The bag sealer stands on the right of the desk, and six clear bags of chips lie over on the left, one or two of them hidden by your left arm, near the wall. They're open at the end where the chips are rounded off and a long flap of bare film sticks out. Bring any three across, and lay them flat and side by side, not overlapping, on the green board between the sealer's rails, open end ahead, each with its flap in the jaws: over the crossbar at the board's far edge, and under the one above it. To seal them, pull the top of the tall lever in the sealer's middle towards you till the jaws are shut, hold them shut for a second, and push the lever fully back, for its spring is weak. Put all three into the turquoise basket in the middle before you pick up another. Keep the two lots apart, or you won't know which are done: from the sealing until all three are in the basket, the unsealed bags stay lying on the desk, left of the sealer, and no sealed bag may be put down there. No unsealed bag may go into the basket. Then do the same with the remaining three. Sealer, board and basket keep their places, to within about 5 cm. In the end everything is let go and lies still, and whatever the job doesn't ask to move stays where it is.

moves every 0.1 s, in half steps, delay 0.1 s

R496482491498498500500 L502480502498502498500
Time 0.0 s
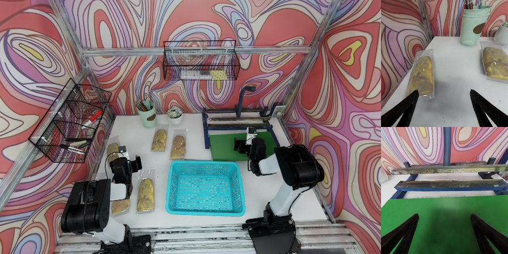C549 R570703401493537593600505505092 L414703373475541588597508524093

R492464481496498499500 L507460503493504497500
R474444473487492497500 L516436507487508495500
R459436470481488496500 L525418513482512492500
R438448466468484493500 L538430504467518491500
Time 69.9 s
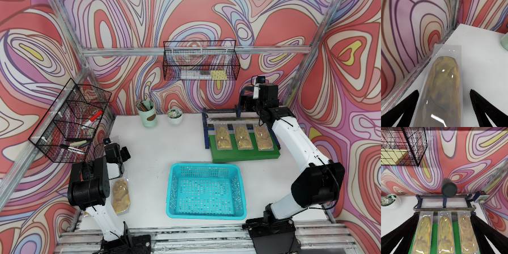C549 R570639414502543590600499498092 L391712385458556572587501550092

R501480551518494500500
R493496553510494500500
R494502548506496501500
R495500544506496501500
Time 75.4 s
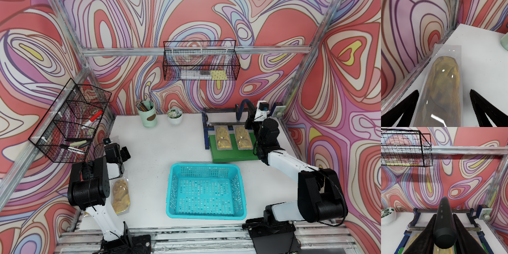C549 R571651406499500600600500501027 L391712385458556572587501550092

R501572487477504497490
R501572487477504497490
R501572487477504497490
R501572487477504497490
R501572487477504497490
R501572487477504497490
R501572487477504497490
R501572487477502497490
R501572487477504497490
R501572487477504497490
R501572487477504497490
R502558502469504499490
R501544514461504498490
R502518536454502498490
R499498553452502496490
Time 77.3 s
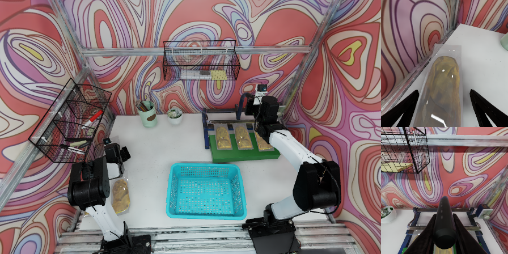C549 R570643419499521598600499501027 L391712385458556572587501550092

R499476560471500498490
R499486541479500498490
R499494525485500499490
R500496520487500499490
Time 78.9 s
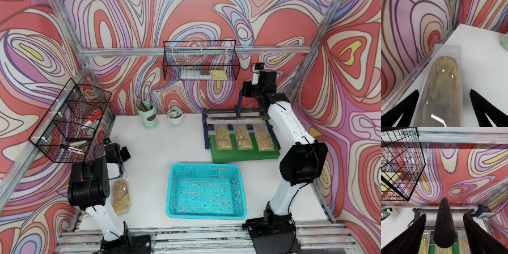C549 R570636433499540592600499501069 L391712385458556572587501550092

R500512502496500501520
R500508502498500500507
hold
hold
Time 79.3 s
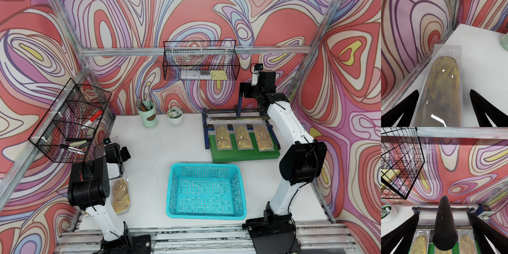C549 R570638433499542591600499501092 L391712385458556572587501550092

hold
R501496477
R501490455
R498492425498500500500
R493480403500500500500
R493470422
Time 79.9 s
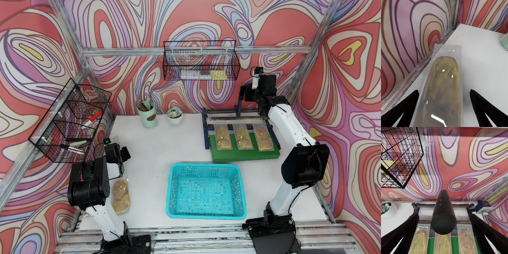C549 R571640428500545589600498501092 L391712385458556572587501550092

R483500438492502502500
R469540451480502500500
R471562461476502501500
R470578464469502500500
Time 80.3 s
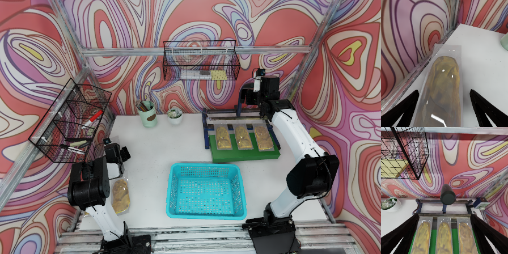C549 R567640419498549587600498503092 L391712385458556572587501550092

R473580469469504500500
R465586471467504501500
R460602474463504500500
R460612474459504499500
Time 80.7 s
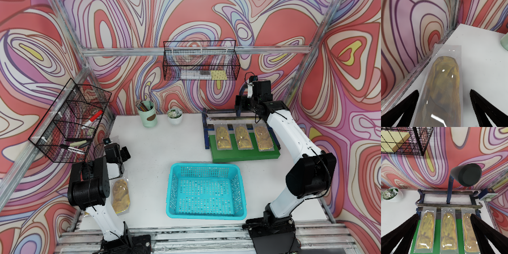C549 R563648416498558582600499504092 L391712385458556572587501550092

R464614473457504499500
R477580476469506499500
R477570476471506500500
R473564477473506500500
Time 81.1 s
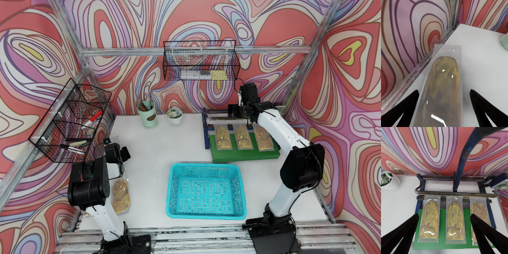C549 R557663414498572569600499504092 L391712385458556572587501550092

R464576475469504500500
R471560480477504499500
R473562477475504499500
R471562478475504499500
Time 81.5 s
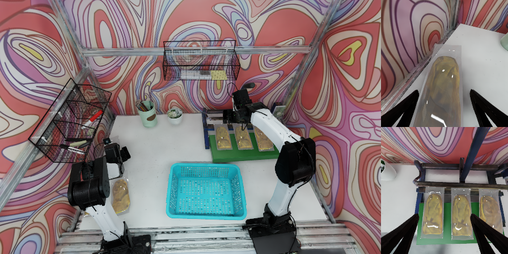C549 R552674412498581559600499504092 L391712385458556572587501550092

R464570477471504498500
R471560478475502499500
R474552475477502499500
R478540476482504500500
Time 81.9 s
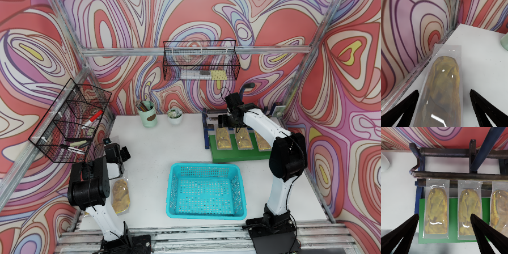C549 R548683410499587549600498504092 L391712385458556572587501550092

R477536478482502502500
R475536481484502501500
R479534480484502501500
R482526481486502501500
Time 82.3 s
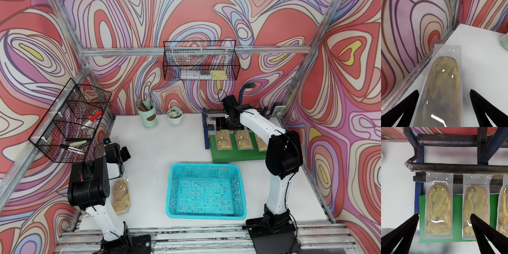C549 R546689409500590543600498504092 L391712385458556572587501550092

R482522481488500501500
R484520483488500501500
R484522481488500501500
R484522483488500501500
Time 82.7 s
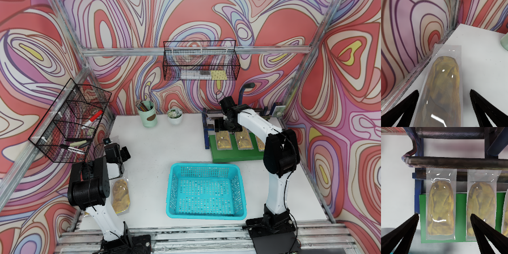C549 R544691408500592540600499504092 L391712385458556572587501550092

R486518483490500500500
R488512484492500500500
R491508486494502499500
R493506485
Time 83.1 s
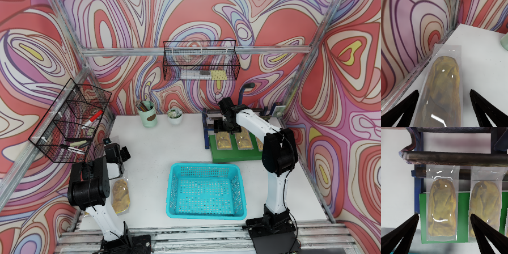C549 R543693408500593538600499504092 L391712385458556572587501550092

R493506485
R493506487
R496506489
R498504492
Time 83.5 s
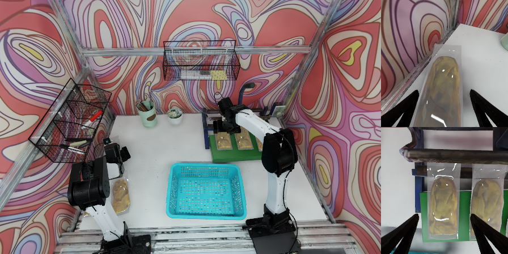C549 R542693407500593537600499503092 L391712385458556572587501550092

R501502496
hold
hold
hold
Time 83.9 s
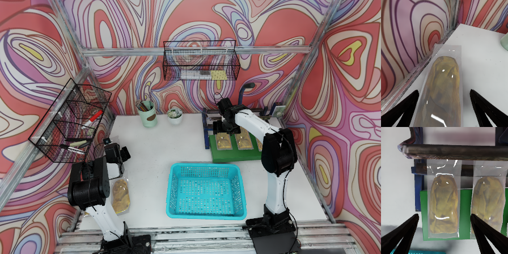C549 R542694406500594535600499503092 L391712385458556572587501550092

hold
R498514502
R497526503
R497546505
R497560503
R498560502500502500500
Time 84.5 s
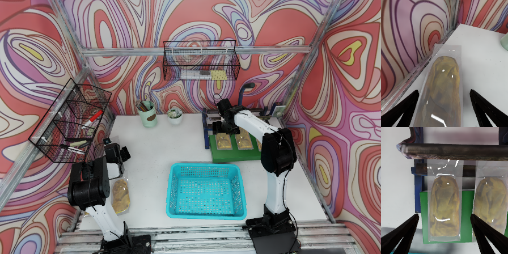C549 R542697407500593536600499503092 L391712385458556572587501550092

R499552504
R499540506
R499532506
R501530504
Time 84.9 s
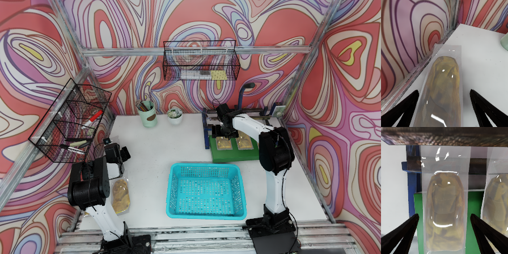C549 R542704407500594535600499502092 L391712385458556572587501550092

R501530504
R502532500
R502532500
R503530497
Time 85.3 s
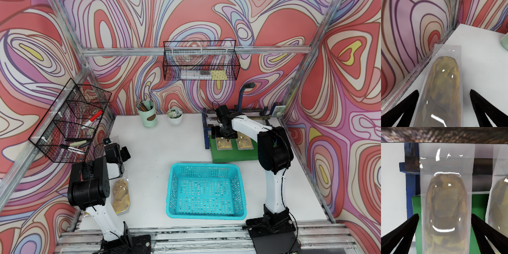C549 R541706408500593536600499502092 L391712385458556572587501550092

R503524497
R503518497
R505516497
R505514495
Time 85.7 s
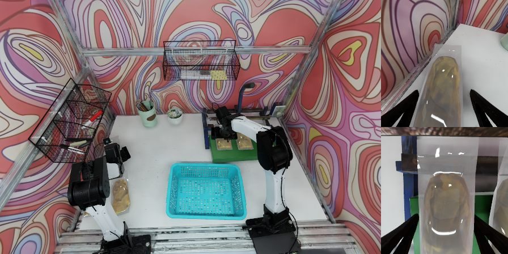C549 R541708408500593536600499502092 L391712385458556572587501550092

R505516495
R505516493
R505512495
R504506499
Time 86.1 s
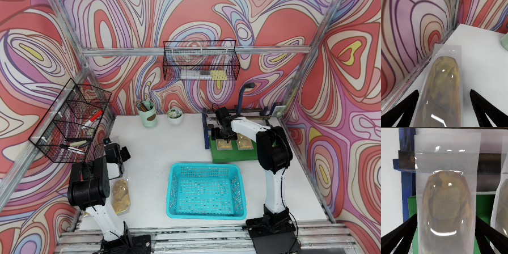C549 R541709407500593536600499502092 L391712385458556572587501550092

hold
hold
hold
hold
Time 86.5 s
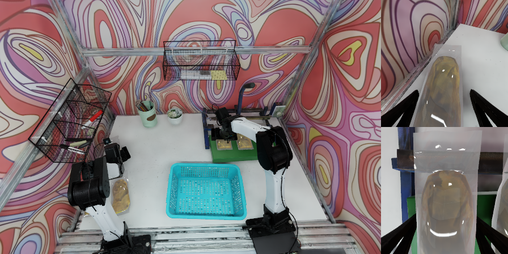C549 R541710407500593536600499502092 L391712385458556572587501550092

R502500500500500498460
R502500500500500498460
R500500498500500500460
R502500500500500500460
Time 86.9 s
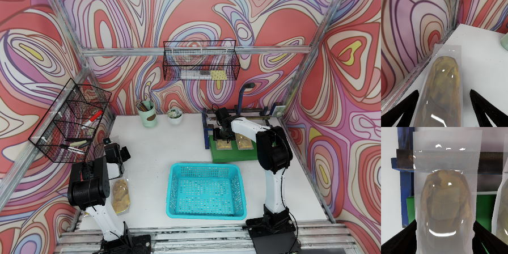C549 R541710407500593536600499502072 L391712385458556572587501550092

R502500500500500500460
R502500500500500500460
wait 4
R499486484
R500472471
R496448444
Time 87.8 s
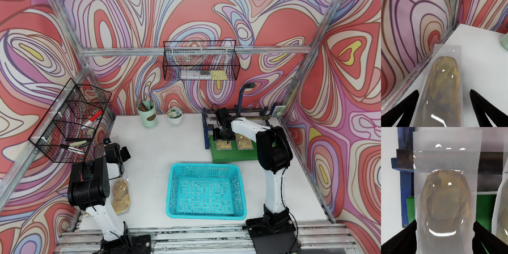C549 R541710407500593537600499502072 L391712385458556572587501550092

R489422419
R470394408500502502490
R455372416506504507490
R450376421506506509490
